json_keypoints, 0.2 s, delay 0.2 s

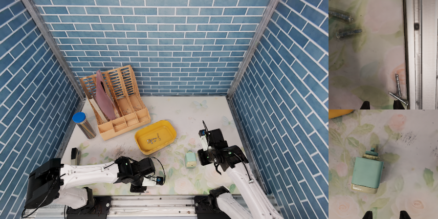R 189 -251 170, 40 11 -91, 27 -96 0, 30. L 82 40 55, -2 -25 -97, -100 8 0, 22. Camera -122 -51 901, 63 -1 -77, -1 -100 1
{"right": {"points": [140.9, -264.0, 279.6, 181.9, -227.0, 170.2, 195.4, -275.0, 170.4]}, "left": {"points": [83.6, 70.1, 171.4, 60.7, 41.4, 55.3, 102.6, 38.0, 55.4]}}

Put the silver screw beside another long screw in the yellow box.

{"right": {"points": [141.0, -264.1, 279.6, 182.1, -227.3, 170.2, 195.5, -275.0, 170.4]}, "left": {"points": [69.9, 72.3, 153.6, 44.8, 46.0, 37.3, 86.9, 40.7, 37.1]}}
